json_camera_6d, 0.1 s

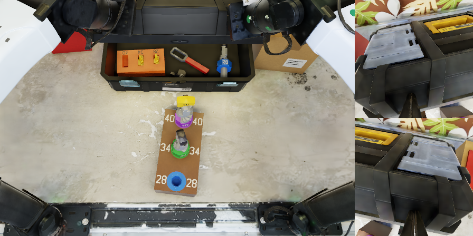R 136 -205 577, -13 -26 96, 98 -20 8, 0. L -119 -215 568, 12 -29 95, 98 21 -6, 0. Camera 721, 2 -35 -94
{"right": {"position": [0.136, -0.205, 0.577], "rotation": [-0.171, -0.946, -0.276, 0.976, -0.200, 0.082], "gripper": 0.000}, "left": {"position": [-0.119, -0.215, 0.568], "rotation": [0.180, -0.934, -0.310, 0.976, 0.208, -0.059], "gripper": 0.000}}

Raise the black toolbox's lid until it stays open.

{"right": {"position": [0.132, -0.256, 0.569], "rotation": [-0.152, -0.910, -0.386, 0.975, -0.203, 0.095], "gripper": 0.000}, "left": {"position": [-0.118, -0.260, 0.564], "rotation": [0.170, -0.904, -0.393, 0.976, 0.209, -0.058], "gripper": 0.000}}
